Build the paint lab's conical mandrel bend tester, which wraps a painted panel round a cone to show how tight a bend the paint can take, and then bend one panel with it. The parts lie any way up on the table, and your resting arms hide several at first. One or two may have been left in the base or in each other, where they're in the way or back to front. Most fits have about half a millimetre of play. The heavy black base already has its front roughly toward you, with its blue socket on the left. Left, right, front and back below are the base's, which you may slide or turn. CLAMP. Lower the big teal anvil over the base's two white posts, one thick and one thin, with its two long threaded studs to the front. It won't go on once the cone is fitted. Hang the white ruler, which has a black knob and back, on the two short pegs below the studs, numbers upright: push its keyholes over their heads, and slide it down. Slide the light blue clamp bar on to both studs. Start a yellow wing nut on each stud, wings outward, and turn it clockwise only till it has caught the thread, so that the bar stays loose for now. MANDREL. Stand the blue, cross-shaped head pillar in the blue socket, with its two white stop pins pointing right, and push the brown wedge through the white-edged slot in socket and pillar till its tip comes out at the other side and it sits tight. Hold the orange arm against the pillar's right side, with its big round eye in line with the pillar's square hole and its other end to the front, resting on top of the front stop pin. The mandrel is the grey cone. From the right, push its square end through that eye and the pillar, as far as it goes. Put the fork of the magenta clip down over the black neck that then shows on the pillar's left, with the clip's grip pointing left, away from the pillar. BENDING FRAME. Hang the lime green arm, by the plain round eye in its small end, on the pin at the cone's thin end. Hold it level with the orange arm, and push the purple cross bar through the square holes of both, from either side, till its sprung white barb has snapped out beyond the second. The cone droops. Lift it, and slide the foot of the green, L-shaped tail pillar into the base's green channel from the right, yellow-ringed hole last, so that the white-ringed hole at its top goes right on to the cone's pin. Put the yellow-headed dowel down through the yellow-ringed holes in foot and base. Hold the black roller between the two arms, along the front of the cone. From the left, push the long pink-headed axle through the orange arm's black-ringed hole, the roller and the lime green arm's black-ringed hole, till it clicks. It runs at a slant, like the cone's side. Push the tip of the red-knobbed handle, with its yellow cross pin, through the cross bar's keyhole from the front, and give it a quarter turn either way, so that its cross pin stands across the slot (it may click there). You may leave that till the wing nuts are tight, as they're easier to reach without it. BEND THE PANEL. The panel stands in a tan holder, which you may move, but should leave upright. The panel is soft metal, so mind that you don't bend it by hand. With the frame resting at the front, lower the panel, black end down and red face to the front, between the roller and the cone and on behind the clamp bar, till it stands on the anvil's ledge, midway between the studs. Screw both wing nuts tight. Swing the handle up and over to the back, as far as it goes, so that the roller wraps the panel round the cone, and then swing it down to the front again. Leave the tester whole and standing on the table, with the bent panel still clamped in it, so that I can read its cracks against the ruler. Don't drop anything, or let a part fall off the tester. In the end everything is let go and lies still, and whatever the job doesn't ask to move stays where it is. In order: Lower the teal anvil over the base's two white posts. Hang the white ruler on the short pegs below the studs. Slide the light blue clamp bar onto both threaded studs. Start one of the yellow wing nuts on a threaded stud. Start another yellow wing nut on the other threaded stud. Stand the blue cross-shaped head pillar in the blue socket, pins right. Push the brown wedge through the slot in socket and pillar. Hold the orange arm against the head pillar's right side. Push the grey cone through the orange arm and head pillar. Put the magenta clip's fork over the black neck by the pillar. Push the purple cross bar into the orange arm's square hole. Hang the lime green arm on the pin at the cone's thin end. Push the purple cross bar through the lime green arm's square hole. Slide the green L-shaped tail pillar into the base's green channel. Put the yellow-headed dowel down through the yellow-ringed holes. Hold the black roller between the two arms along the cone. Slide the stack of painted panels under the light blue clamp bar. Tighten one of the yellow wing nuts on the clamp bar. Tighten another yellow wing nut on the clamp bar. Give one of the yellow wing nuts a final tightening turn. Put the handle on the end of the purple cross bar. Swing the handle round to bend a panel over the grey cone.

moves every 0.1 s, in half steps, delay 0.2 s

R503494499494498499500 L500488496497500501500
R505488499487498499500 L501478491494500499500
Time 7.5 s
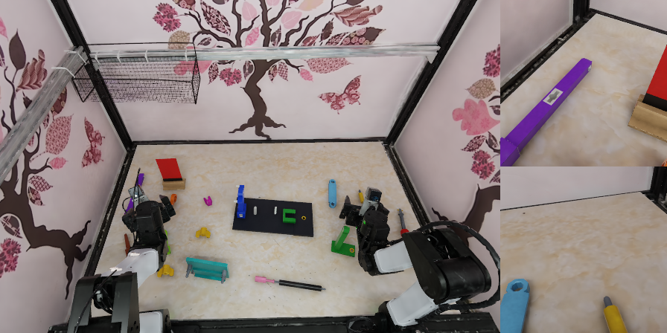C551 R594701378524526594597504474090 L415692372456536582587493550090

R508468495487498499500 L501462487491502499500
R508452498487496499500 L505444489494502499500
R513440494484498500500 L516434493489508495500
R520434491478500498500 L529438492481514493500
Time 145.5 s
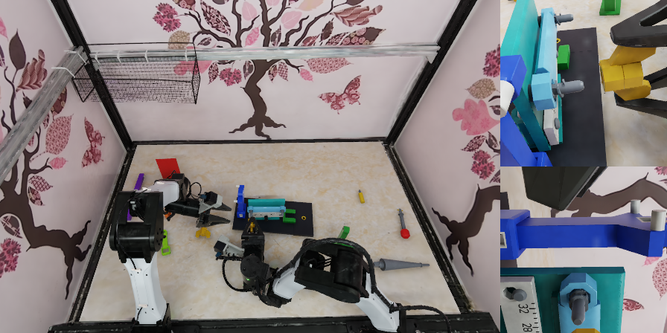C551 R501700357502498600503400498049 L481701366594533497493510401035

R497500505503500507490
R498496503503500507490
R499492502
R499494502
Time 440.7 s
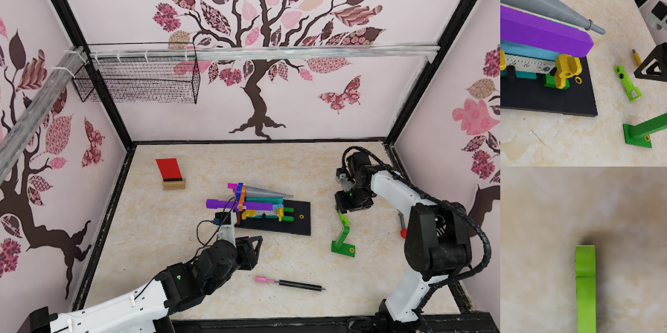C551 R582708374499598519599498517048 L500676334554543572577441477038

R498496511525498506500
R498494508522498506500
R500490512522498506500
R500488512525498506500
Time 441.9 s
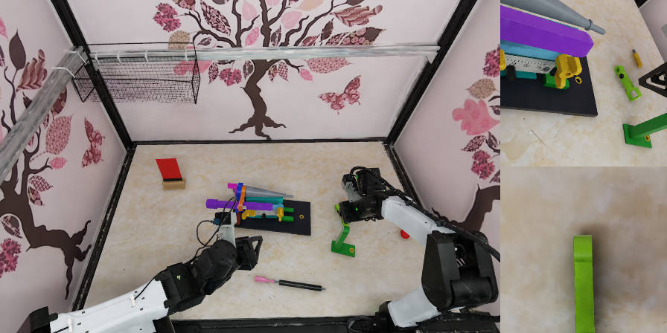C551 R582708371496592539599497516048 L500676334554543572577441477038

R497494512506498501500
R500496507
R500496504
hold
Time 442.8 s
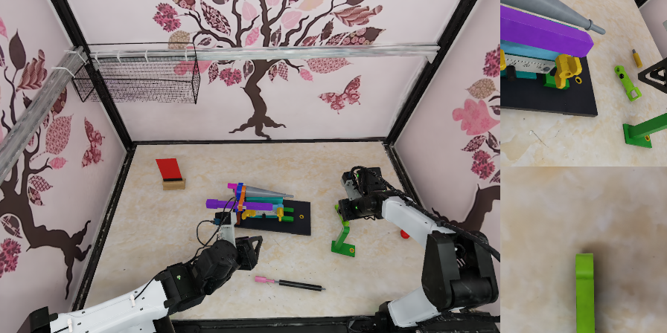C551 R582707373495590543599498517048 L500676334554543572577441477038

R492554516
R495552511
R496550510496500500500
R496542507
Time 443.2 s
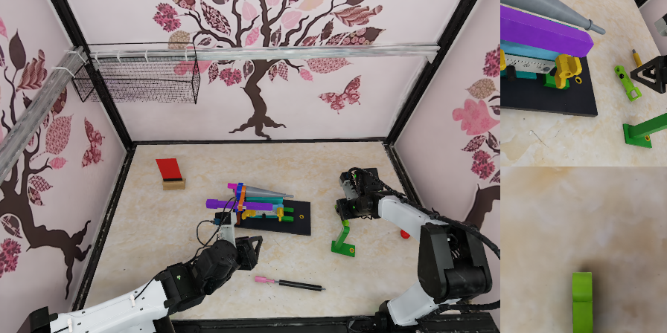C551 R582711376495590543599498517048 L500676334554543572577441477038

R495538504
R495534504
R496536502494500499500
R497540501491500499500
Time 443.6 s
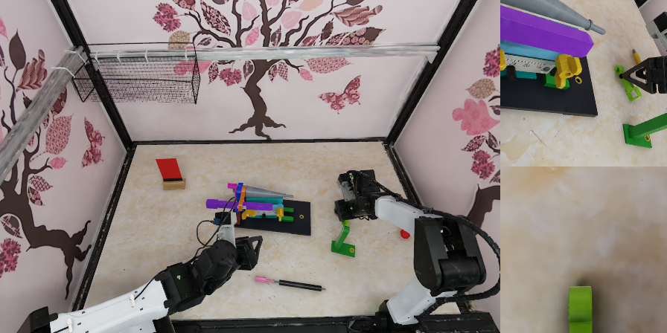C551 R582715378495590543599498517048 L500676334554543572577441477038

R497534498493500500500
R496524502497500501500
R496514507
R495514504
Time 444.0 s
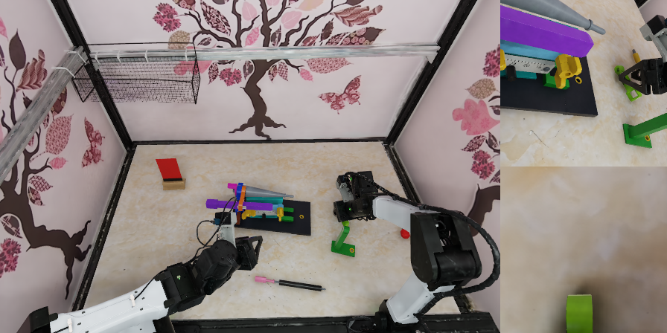C551 R582718378495590542599498517048 L500676334554543572577441477038

R496516500
R496518500
R496518500
R496518500
R498514499
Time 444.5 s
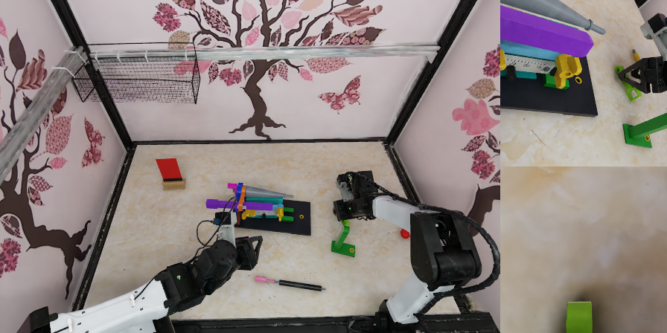C551 R581718379494590543599498517048 L500676334554543572577441477038

R497506501
hold
hold
hold
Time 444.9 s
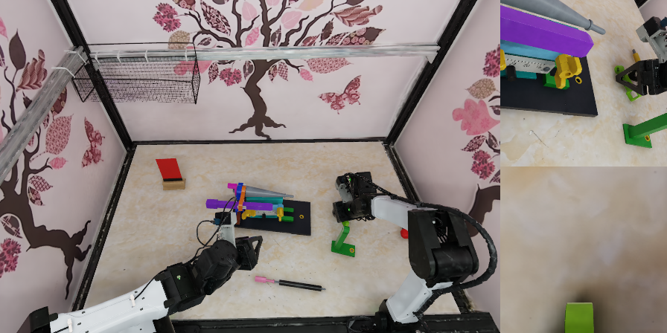C551 R581720379494591542598498517048 L500676334554543572577441477038

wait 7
R500498500503502499460
R500500500501502498460
R501500498501502498472
R504500498501502498489
R505500499501502498489
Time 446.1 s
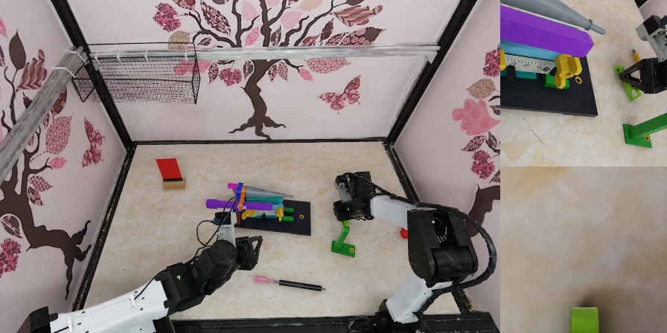C551 R581720379494590542598498517012 L500676334554543572577441477038

R504500498501500498489
R505502496
R503502495
R503502495
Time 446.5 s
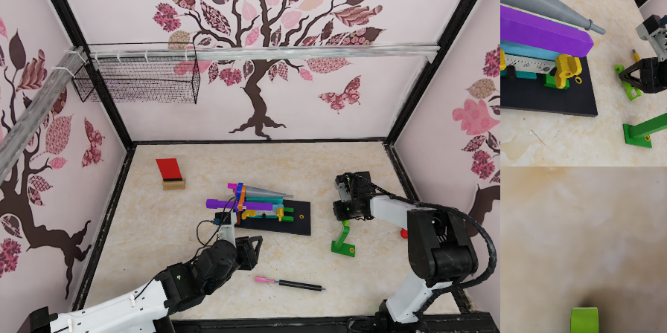C551 R581719380494590543599498517012 L500676334554543572577441477038

R503500495
R503500495
R501502494
R500502496
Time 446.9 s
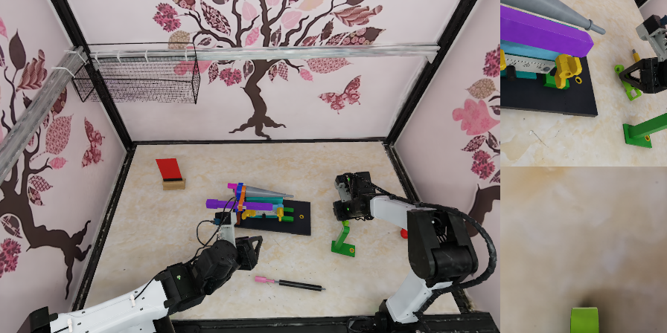C551 R581719380495590543599498517012 L500676334554543572577441477038

R500502496
R500502496
R500502496
R500502496
R500502496
R500502496
R502476497497504501490
R503450499499506502490
R497440498493518503490
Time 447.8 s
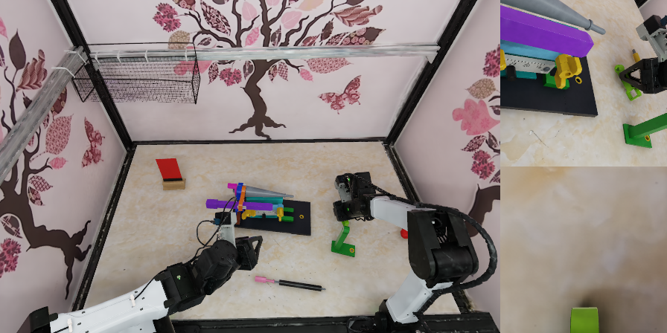C551 R581719379495590543599498517012 L500676334554543572577441477038

R489434507492530505490
R462432509490542508490
R435436503485548509490
R413430494485548509490
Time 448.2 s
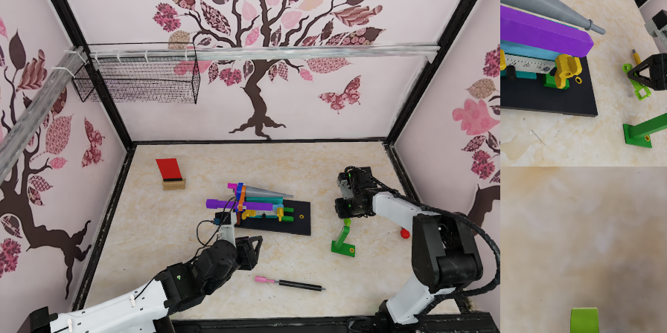C551 R580713378498592539599498510012 L500676334554543572577441477038

R405430491486546508490
R402436485487538506490
R400442479486528503490
R410446475490522501490
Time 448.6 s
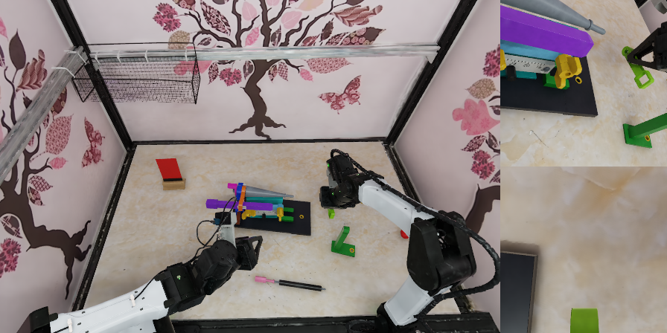C551 R564700377499594535600503495012 L500676334554543572577441477038

R417448475493518500490
R440462480496516500490
R461476488496514500490
R475488494497512498490
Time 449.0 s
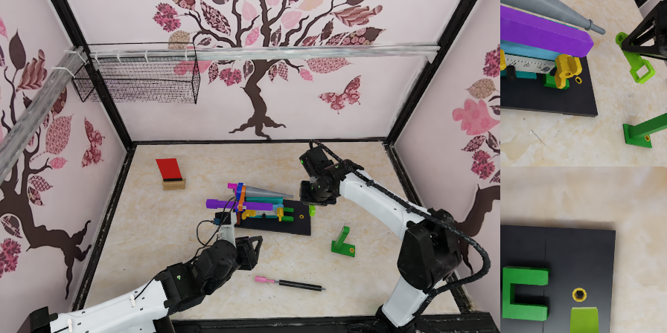C551 R548691373499595532599505490012 L500676334554543572577441477038

R480490502498510499490
R482492506501508498490
R480496509501506498490
R479500511
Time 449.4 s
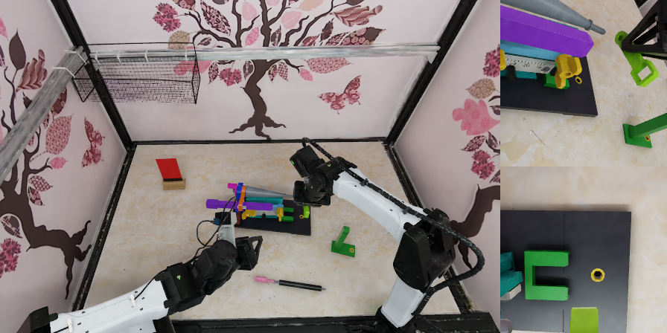C551 R544688371500596530599504487012 L500676334554543572577441477038

R477504511
R477506511500502500490
R478502513
R483500516
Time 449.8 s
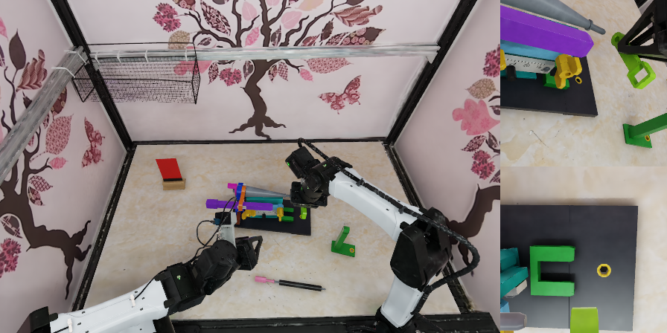C551 R542689370501596529599503487012 L500676334554543572577441477038

R486496515
R487496513
R487496513
R487496513
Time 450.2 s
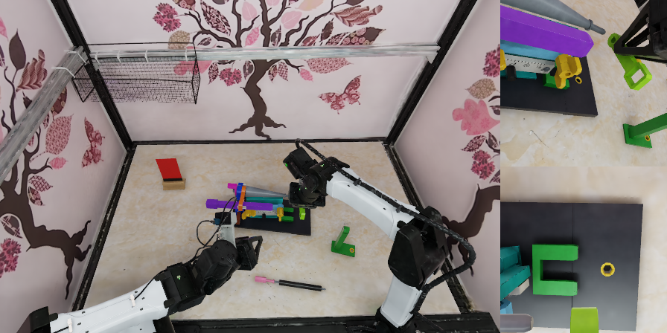C551 R541689370501596528599502488012 L500676334554543572577441477038

R490498513
R495500509
R498500503
hold
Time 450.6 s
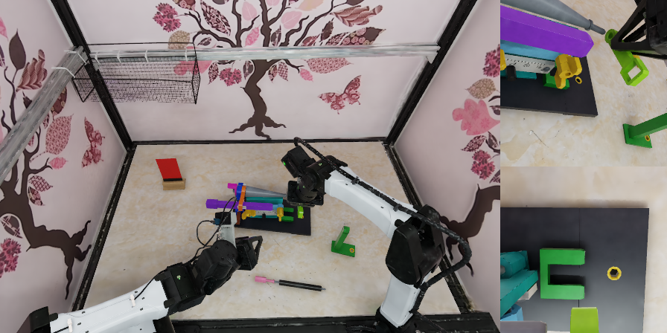C551 R539689371501596528599503487012 L500676334554543572577441477038

hold
hold
hold
hold
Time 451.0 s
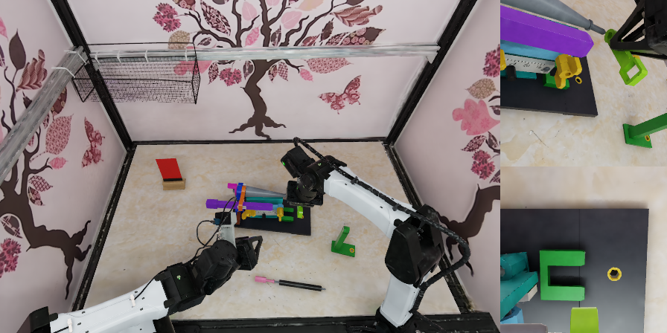C551 R539689371501596529599503486012 L500676334554543572577441477038

R493498503
R487498502500500500490
R483498501497500501490
R488500497
R499502495
R504504490
R502504492
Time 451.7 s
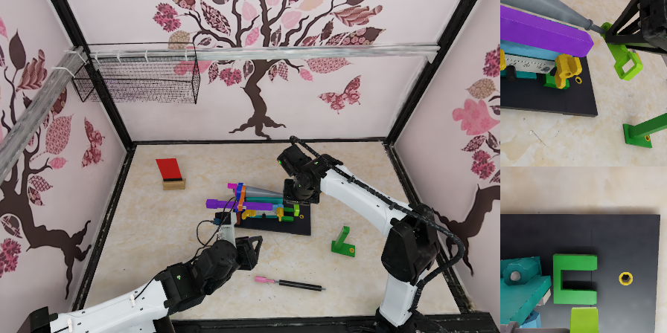C551 R537688372501595530599504486012 L500676334554543572577441477038

R502504492
R502504492
R501504494
R500502496
R499502497
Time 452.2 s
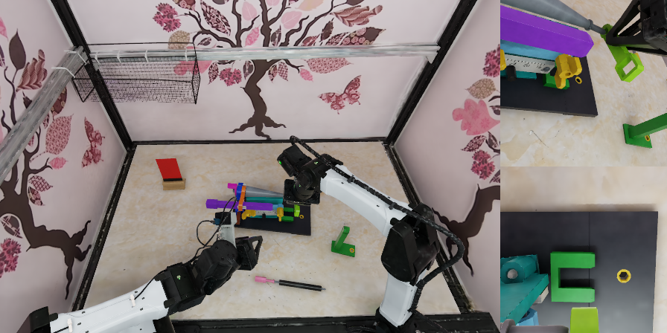C551 R537688372501596529599503486012 L500676334554543572577441477038

hold
hold
hold
hold
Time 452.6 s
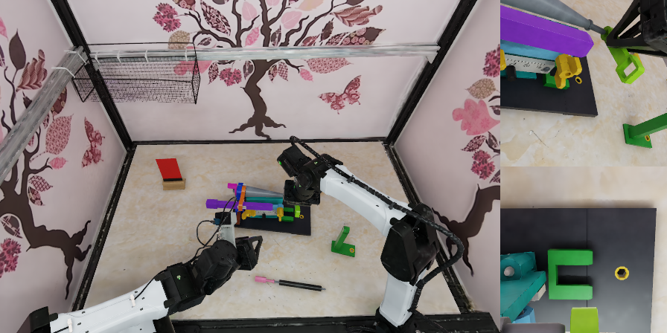C551 R537689371502596528599502486012 L500676334554543572577441477038

R497500501
R496500500500502500490
R493500500
R491500499
R491500499
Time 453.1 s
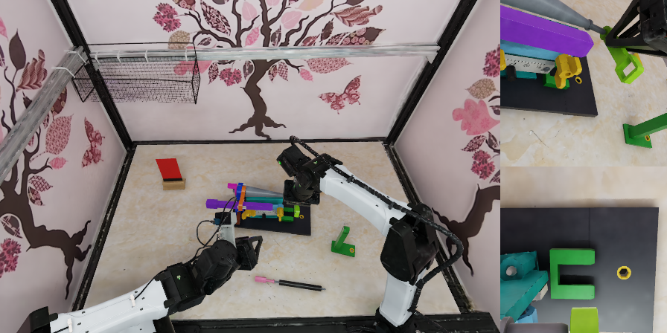C551 R537689372501596528599503486012 L500676334554543572577441477038

R493500500
R490500501
R490500501
R495500501
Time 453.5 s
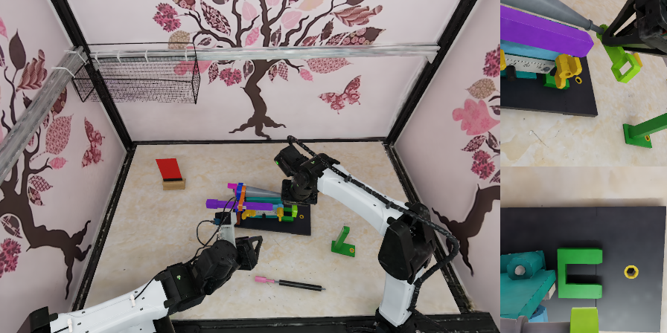C551 R535689372501596527599503485012 L500676334554543572577441477038

hold
hold
hold
hold
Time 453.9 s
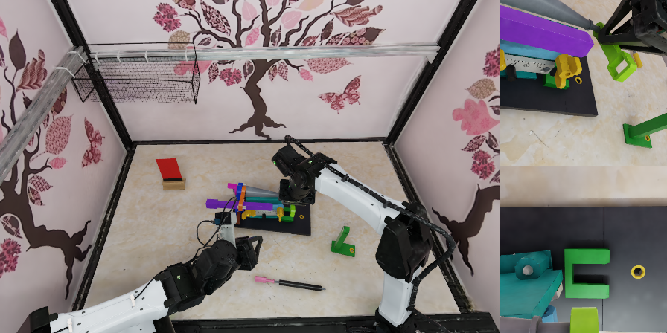C551 R533689372501596527599503485012 L500676334554543572577441477038

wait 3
R496500500
R490500501500502500490
R490500501
R488500500
R488498500
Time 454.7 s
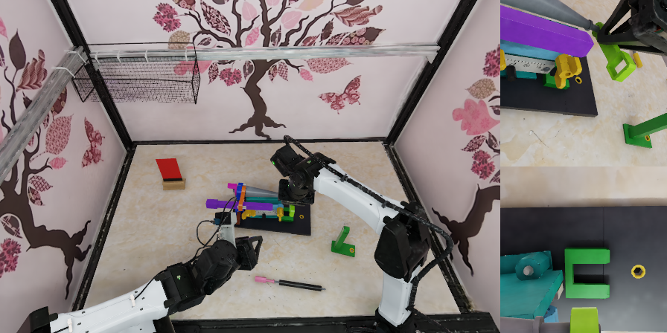C551 R533689372501596527599503485012 L500676334554543572577441477038

R483498501501498498490
R483498501
R487498502
R496500500
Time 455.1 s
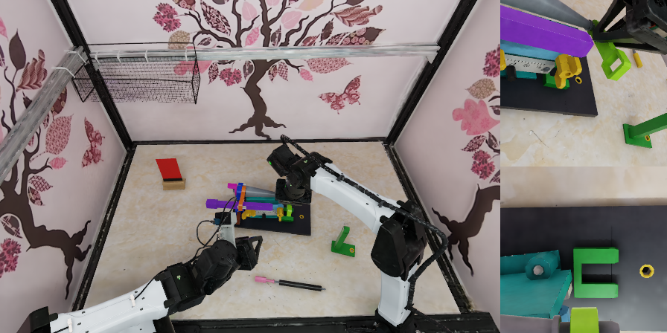C551 R530688372502596528599503485012 L500676334554543572577441477038

hold
hold
hold
L498502511498486492500
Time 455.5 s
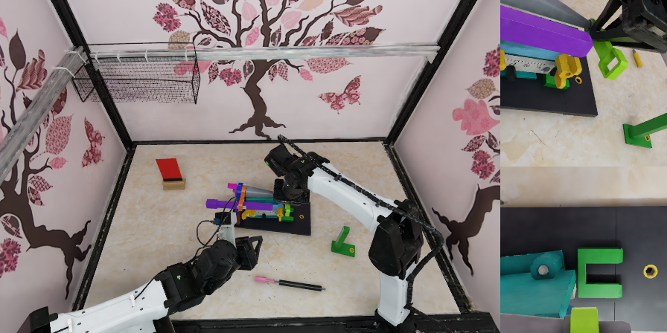C551 R530688372502596528599502485012 L500676334554543572577441477038

L498506522493474484500
L495504532490464475500
L494498534490458466500
L492490533493456461500
L492488533496454457500
